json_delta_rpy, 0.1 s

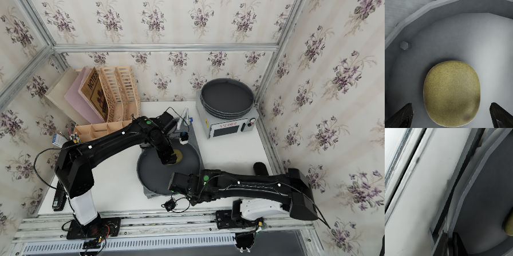R 106 -84 111, 35 21 -91, 77 49 41, 5. L 267 -13 130, 8 -28 -96, -95 -32 2, 86. Camera -151 -71 844, 62 -6 -78, -7 -100 2

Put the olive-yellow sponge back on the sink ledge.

{"right": {"grip": 0.00}, "left": {"position": {"x": 0.3, "y": -0.9, "z": -2.7}, "rotation": {"roll": 0.1, "pitch": 0.0, "yaw": -0.2}, "grip": 1.00}}
